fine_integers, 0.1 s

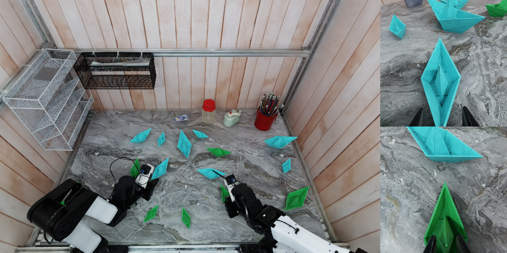R 200 -186 45, 61 27 -75, 39 -92 -1, 23. L 292 138 42, 76 -48 -44, -54 -84 -1, 35. Camera -141 -28 901, 65 0 -76, -1 -100 -1
19989,-18622,4495,-27472,-5576,-10480,2275,29153,13826,4160,23446,-6984,14696,3539

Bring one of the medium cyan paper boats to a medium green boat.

19882,-18640,4175,-27334,-5621,-10570,2230,29244,13908,4156,23488,-6798,14675,3495
